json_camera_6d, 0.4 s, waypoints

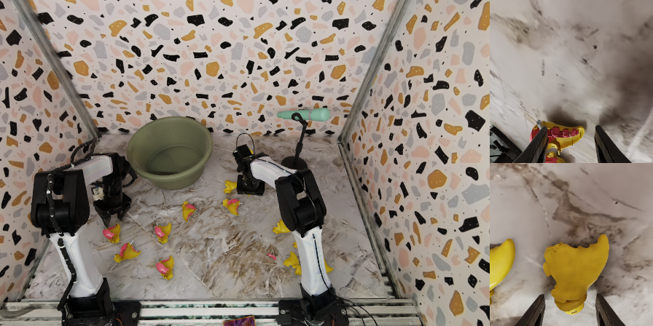R 21 116 1030, -1 46 89, 100 7 -3, 49. L -467 203 920, -22 85 47, 57 -28 77, 45. Camera 876, 3 -65 -76
{"right": {"position": [0.021, 0.116, 1.030], "rotation": [0.075, -0.883, 0.464, 0.997, 0.071, -0.026], "gripper": 0.049}, "left": {"position": [-0.467, 0.203, 0.920], "rotation": [-0.789, -0.442, 0.427, 0.573, -0.275, 0.772], "gripper": 0.045}}

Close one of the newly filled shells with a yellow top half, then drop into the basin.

{"right": {"position": [0.021, 0.116, 1.030], "rotation": [0.075, -0.883, 0.463, 0.997, 0.072, -0.025], "gripper": 0.050}, "left": {"position": [-0.458, 0.183, 0.909], "rotation": [-0.748, -0.329, 0.576, 0.647, -0.554, 0.524], "gripper": 0.043}}
